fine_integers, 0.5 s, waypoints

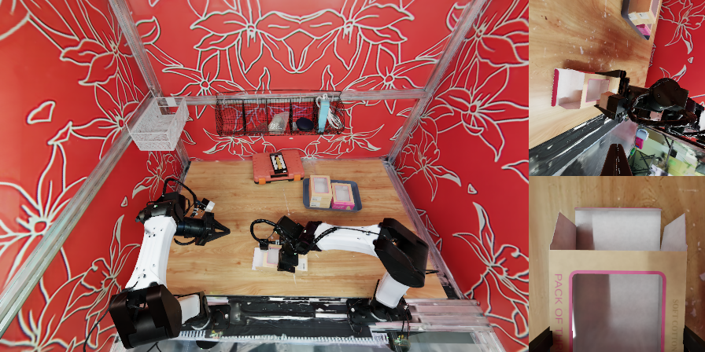R 183 16 38, 5 39 -92, 99 -14 0, 90. L 208 198 222, 14 -82 -56, 12 -55 83, 0. Camera -135 55 868, 67 1 -74, -3 -100 -4
18307,1598,3800,-21395,-18646,-4371,9020,20820,19809,22162,21596,2099,790,0

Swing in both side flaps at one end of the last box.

18480,1530,7840,-21112,-18689,-4456,8652,21025,18572,21572,21486,2099,773,0
